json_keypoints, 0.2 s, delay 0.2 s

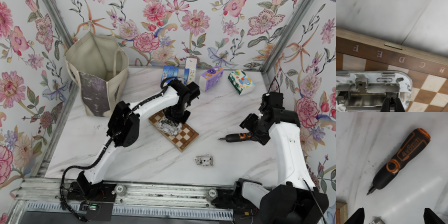R 234 -345 158, 32 -6 -94, -63 -75 -17, 68. L 317 -39 67, 1 0 -100, -45 -89 0, 7. Camera -150 -14 859, 55 2 -83, 4 -100 0
{"right": {"points": [195.2, -337.4, 271.8, 261.8, -311.4, 165.9, 206.1, -377.7, 151.1]}, "left": {"points": [315.7, -38.7, 186.9, 310.7, -50.7, 66.8, 322.6, -27.0, 66.9]}}

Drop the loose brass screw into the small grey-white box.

{"right": {"points": [199.7, -338.2, 272.0, 267.6, -311.1, 167.0, 213.4, -379.5, 151.7]}, "left": {"points": [312.9, -34.2, 209.5, 312.4, -50.6, 90.0, 323.3, -28.6, 89.5]}}
